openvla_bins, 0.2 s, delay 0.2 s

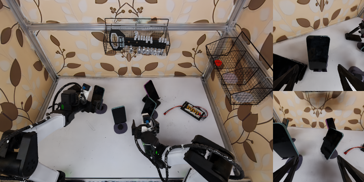R 36 157 843, -16 -63 76, 99 -12 11, 93. L -258 48 915, 36 -26 90, 90 35 -27, 93. Camera 884, 0 -63 -78

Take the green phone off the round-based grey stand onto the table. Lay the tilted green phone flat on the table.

105 129 123 130 126 124 255 128 128 128 128 128 128 255
